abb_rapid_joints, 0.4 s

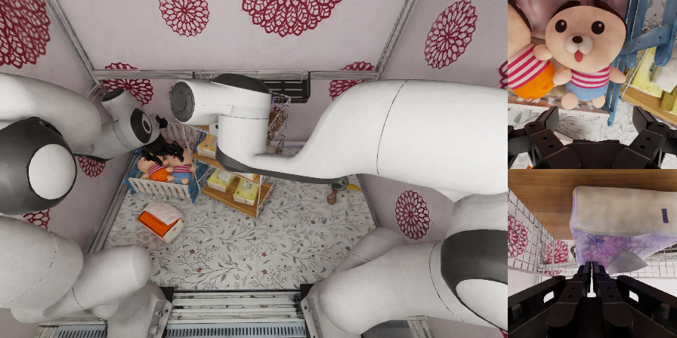R joints 41 -22 7 -131 -61 111 -126, 453 -70 484, 75 -43 -51, 49 87 -2, 4. L joints 17 -8 -18 -144 -24 140 -29, 474 266 205, 10 -22 -97, 1 -98 22, 85. Camera -140 -48 878, 65 -2 -76, -2 -100 1
T_ROB_R: MoveAbsJ [41.2,-22.0,6.6,-130.6,-60.8,110.8,-126.1], vmax, fine, tool0;
T_ROB_R: g_MoveTo 3.8;
T_ROB_L: MoveAbsJ [16.7,-7.7,-17.7,-143.7,-23.7,139.6,-29.1], vmax, fine, tool0;
T_ROB_L: g_MoveTo 85.0;

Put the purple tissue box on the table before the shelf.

T_ROB_R: MoveAbsJ [42.5,-22.5,10.0,-132.8,-60.3,109.1,-121.7], vmax, fine, tool0;
T_ROB_R: g_MoveTo 4.0;
T_ROB_L: MoveAbsJ [16.7,-8.4,-17.8,-144.0,-24.3,139.9,-28.2], vmax, fine, tool0;
T_ROB_L: g_MoveTo 84.9;
